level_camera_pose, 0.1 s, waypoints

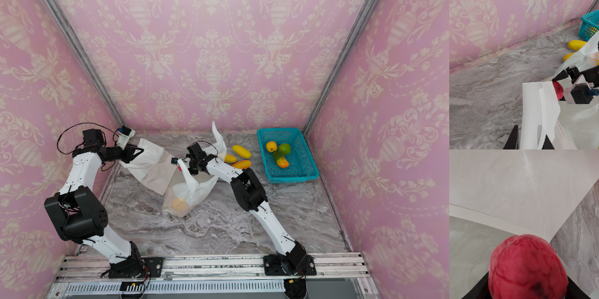R -212 841 575, -62 69 38, 7 -43 90, 61. L -389 661 540, 55 55 63, 80 -12 -59, 17. Camera 880, 0 77 63, 100 0 0
R447710394438569538507457590061 L403665385555555563580488441017

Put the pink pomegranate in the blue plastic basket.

R447711393438570536506458591055 L403665385555555563580488441047
